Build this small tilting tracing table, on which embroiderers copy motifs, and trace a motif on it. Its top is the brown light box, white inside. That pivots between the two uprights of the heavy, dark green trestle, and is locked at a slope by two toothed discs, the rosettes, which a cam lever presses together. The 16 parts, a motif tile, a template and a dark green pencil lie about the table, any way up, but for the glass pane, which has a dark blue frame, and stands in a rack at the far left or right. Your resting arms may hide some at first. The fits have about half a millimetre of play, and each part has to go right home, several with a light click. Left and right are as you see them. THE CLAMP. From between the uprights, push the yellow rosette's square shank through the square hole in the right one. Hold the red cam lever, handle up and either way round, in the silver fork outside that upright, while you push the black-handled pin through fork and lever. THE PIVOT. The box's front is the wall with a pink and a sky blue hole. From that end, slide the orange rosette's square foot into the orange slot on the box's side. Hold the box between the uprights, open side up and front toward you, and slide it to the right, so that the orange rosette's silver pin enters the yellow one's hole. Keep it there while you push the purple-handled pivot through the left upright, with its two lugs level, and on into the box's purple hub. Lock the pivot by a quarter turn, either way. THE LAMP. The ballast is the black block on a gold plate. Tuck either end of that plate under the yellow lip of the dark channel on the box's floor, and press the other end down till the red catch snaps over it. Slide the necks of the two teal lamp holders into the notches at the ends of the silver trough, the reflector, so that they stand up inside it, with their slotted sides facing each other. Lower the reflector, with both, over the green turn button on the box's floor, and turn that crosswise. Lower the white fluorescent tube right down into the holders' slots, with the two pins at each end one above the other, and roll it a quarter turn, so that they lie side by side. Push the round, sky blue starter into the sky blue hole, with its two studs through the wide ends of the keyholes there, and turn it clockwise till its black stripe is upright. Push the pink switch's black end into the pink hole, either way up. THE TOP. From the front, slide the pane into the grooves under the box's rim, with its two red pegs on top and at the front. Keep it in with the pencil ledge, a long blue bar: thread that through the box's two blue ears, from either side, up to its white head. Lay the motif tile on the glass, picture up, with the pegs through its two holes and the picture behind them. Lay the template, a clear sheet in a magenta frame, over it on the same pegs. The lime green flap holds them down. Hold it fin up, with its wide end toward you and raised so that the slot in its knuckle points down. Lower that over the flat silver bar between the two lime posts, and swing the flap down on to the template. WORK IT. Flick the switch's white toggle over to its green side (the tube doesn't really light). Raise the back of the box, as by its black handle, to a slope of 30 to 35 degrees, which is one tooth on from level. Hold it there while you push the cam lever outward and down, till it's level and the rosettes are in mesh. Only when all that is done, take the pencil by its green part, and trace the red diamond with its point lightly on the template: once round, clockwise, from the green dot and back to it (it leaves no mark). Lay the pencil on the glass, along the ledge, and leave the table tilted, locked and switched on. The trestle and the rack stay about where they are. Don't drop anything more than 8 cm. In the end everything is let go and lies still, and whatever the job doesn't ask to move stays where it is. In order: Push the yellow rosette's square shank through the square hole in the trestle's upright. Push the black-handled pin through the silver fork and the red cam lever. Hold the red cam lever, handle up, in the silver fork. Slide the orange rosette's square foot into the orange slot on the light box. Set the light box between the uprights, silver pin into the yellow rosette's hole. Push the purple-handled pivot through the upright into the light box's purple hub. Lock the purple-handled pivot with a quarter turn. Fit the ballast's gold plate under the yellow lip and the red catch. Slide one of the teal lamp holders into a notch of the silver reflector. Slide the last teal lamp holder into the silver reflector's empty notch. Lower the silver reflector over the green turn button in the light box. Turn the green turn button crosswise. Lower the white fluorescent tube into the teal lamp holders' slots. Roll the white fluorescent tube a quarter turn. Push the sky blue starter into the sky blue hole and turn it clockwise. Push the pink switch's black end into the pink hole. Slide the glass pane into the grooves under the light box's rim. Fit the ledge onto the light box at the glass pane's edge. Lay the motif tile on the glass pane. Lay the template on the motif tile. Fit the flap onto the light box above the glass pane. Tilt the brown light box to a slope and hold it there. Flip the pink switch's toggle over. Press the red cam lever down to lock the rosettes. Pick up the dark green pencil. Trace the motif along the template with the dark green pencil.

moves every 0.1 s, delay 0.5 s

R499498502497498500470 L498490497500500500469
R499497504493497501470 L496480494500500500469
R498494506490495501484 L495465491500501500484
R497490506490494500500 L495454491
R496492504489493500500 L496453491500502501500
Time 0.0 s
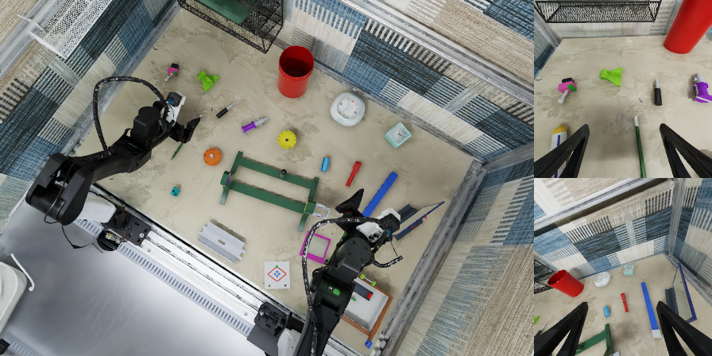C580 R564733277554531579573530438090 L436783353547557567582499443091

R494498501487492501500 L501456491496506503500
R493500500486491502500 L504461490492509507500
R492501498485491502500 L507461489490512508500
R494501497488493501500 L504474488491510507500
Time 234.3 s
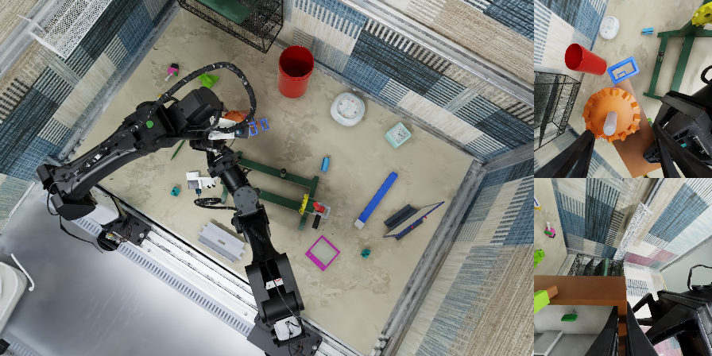C580 R460737320446478581484408464009 L472731323542586528492535406073

R498506500 L502495503
R498505500 L501496501
R499505500 L500497501
R499505500 L499497501
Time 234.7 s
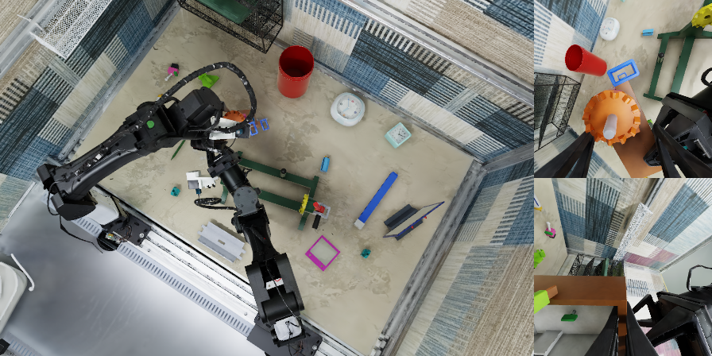C580 R460737320446478581484408464009 L473731324543586528493535407073

R499505500 L499497501
R499505500 L499497500
R499505500 L499497500
R499505500 L499497500
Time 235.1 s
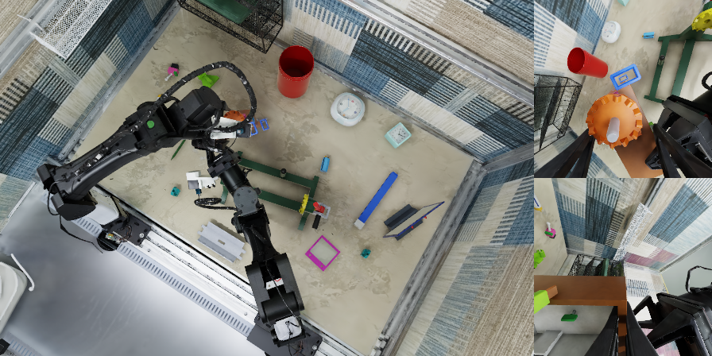C580 R460737320446478581484408464009 L474731324545585529493535407073

R499505500 L499498500
R499505500
R500506500 L499497499497492498500
R500505500 L498496498494485496500
R500505500 L498495499492478494500
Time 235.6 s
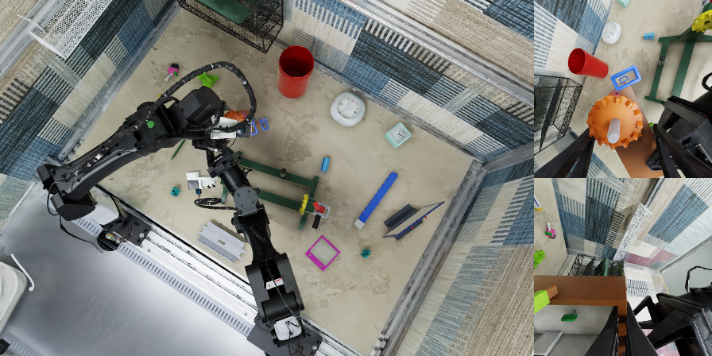C580 R460737320446478581484408464009 L474730324545584529493536407073

R500504500 L498495499490475493500
R500504500 L499495499489473492500
R500503500 L499495500489472491500
R500503500 L499495500489472491500
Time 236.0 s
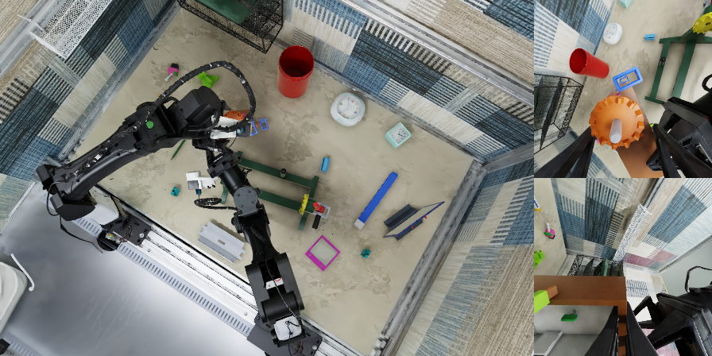C580 R460737320445478581484408464009 L474730324545584530496535407073

R501502500 L498496500489471492500
R501502500 L498496500489471492500
R501502500 L498497500488471492500
L498501500488471493500
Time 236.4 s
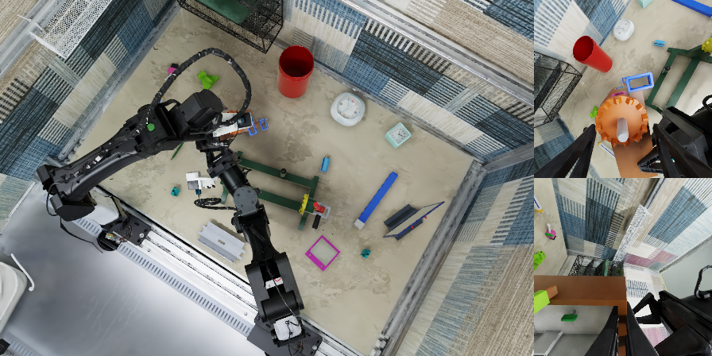C580 R460738320445478581484408464009 L474729324543584534522526406073

L498504501487471494500
L498506501487471495500
L499509501486471496500
L498511501486472496500
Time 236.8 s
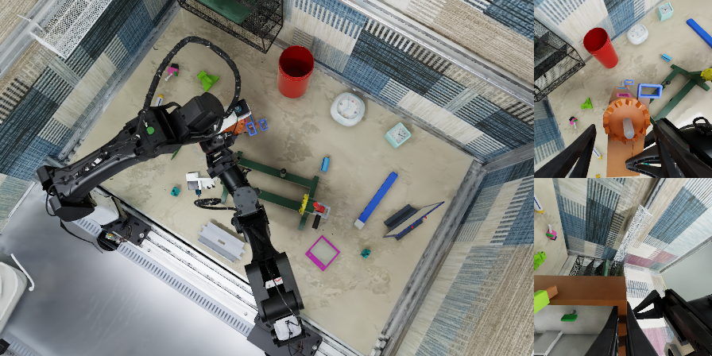C580 R460738320445478581484408464009 L474727324543582538548515413073

L498511501486472496500
L497510501487471497500
L498509501487471497500
L498510500487471497500
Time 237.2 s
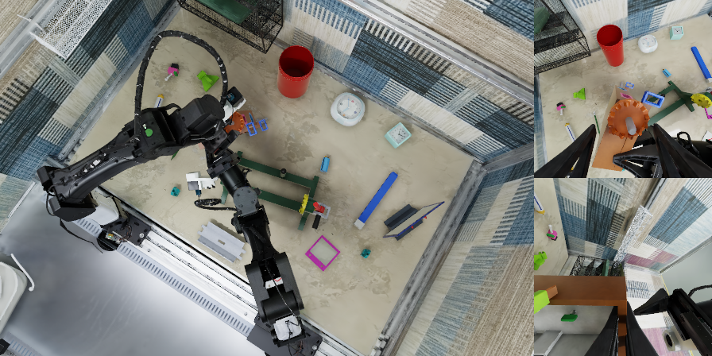C580 R460738320445478581484408465009 L475725324541582540570500428073

L496512500487471497500
L495512500487471497500
L495511500487472497500
L495511500487472498500
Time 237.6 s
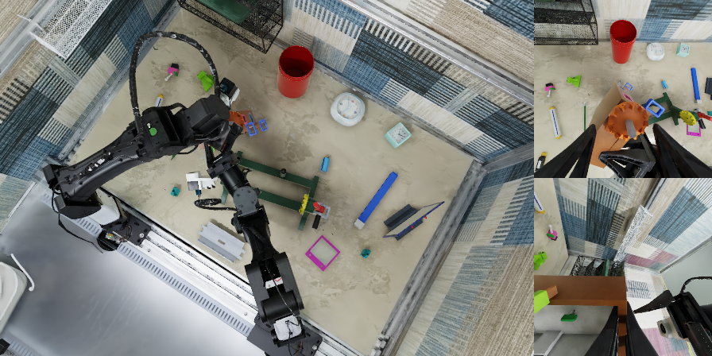C580 R460738320445478581484408465009 L475724325539583541583488446073

L495512500487472498500
L495513499487471499500
L494514498487471499500
L494513498487471499500
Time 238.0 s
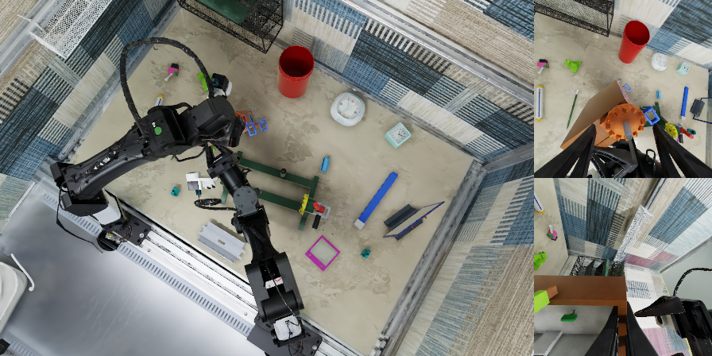C580 R460738320445478581484408465009 L475724325535584541593474474073

L493514498486472499500
L493514499490479502500
L492515499492487504500
L492516498495492506500
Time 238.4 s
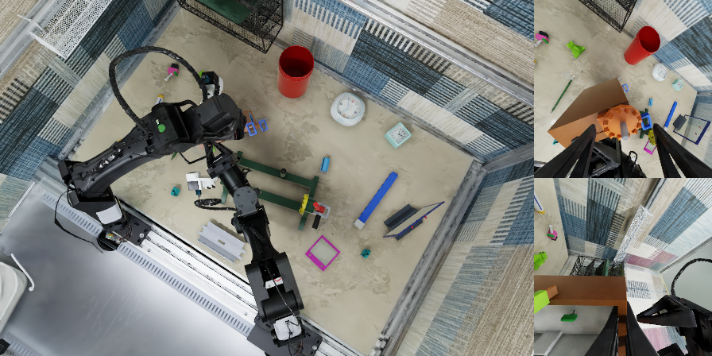C580 R460738320445479581484408465009 L476723325533585541593464501073

L493514499496495507500
L494514499497497507500
L494514500497498507500
L495513500498499507500
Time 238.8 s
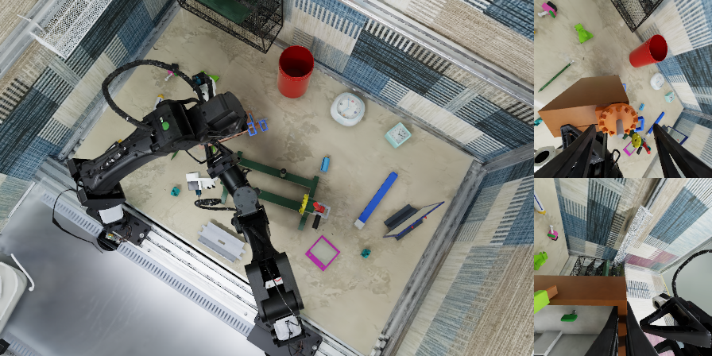C580 R460739320445479581484408465009 L476723325530587540588459522073

L496509500499499505500
L497505500499500503500
L498500500
hold
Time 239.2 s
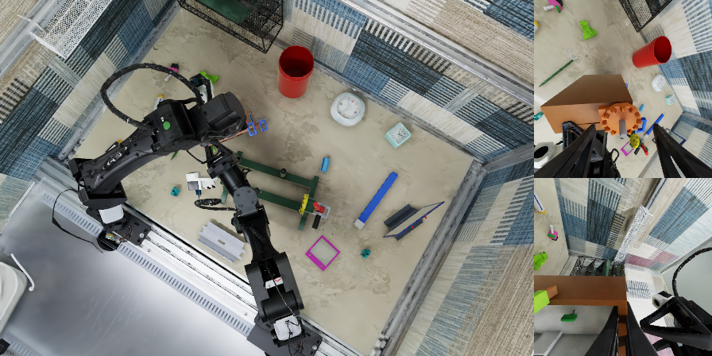C580 R460739320445479581484408465009 L476724324528588539588460527073

L501498500
L501498500
hold
hold
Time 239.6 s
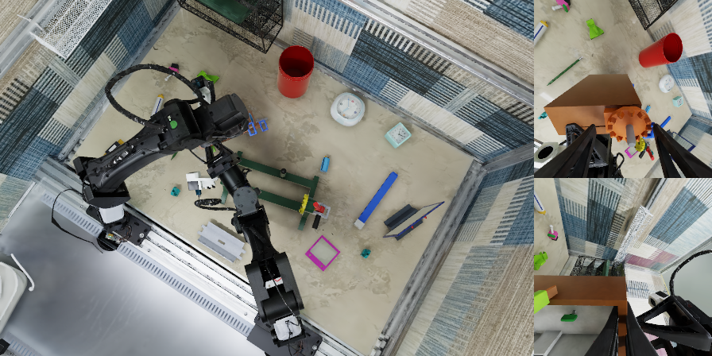C580 R460739320445479581484408465009 L474727324523590537589465529073

hold
hold
hold
hold
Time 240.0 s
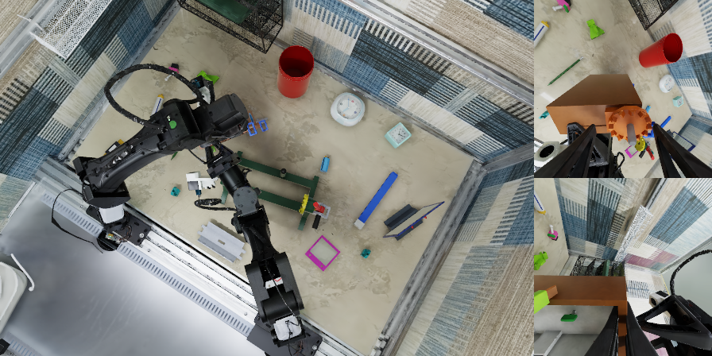C580 R460739320445479581484408465009 L474727324523590537589465529073

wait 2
L503502501
L504504501500501499500
L506506502500502498500
L504509501
L502507501500501499500
hold
L499493499500501497500
R500497500 L498492499500501497500
R500498500 L497493498500501497500
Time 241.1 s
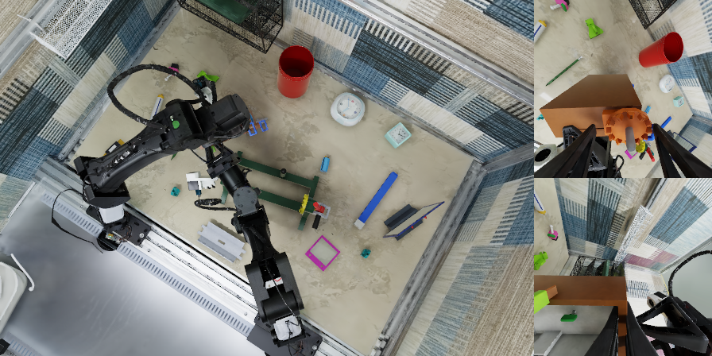C580 R460739320445479581484408465009 L475729324523590537590466528073

R500497500 L497493498500501497500
R500497500 L497493498500501497500
R499497500 L498493499
R499498500 L498496499
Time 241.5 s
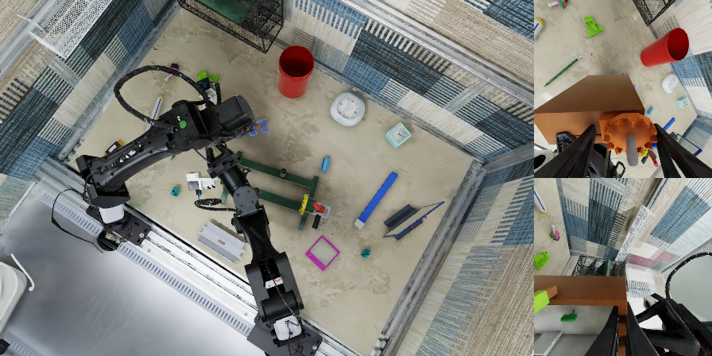C580 R460739320445480581484407466009 L476732325522591536590467528073

R499498500
R500498500
R500498500
R499498500
hold
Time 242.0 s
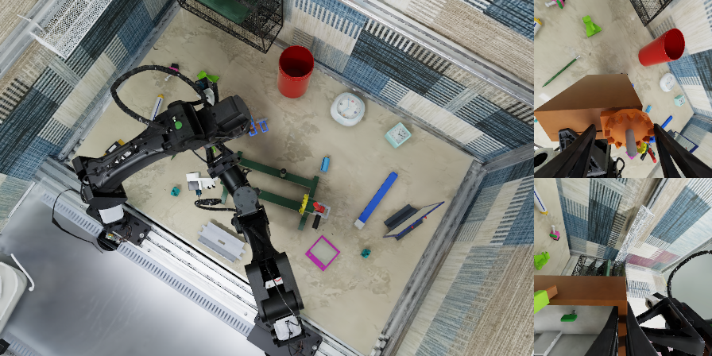C580 R460739320445480581484407466009 L476730324525590536590464527073

hold
hold
hold
hold
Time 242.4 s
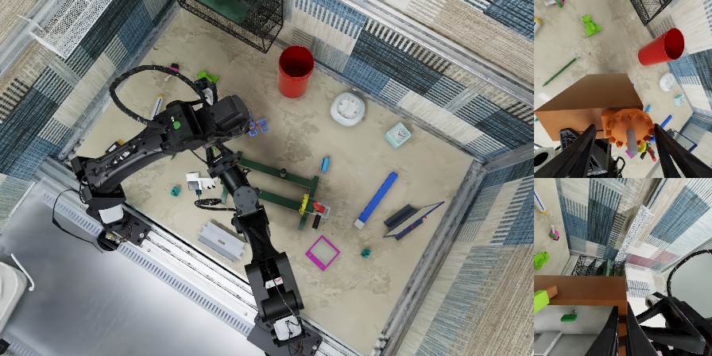C580 R460739320445479581484408466009 L476730324525590536590465527073

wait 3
L500500502500499500495
L501500503500499500495
L501500503500500500494
L501500502500500500494
L501500502500500500494
L500501501500500501494
L499501501500500501494
L499501501500500501494
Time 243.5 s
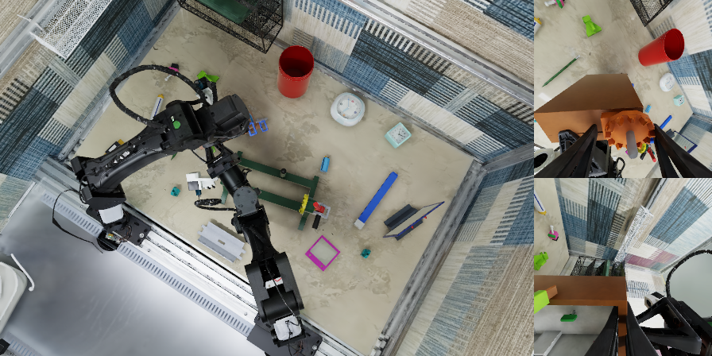C580 R459739320445479581484408465009 L476730325525590536589464527068

L499501500500500501494
L500501501500500501494
L500500501500500501494
L500501501500500501495
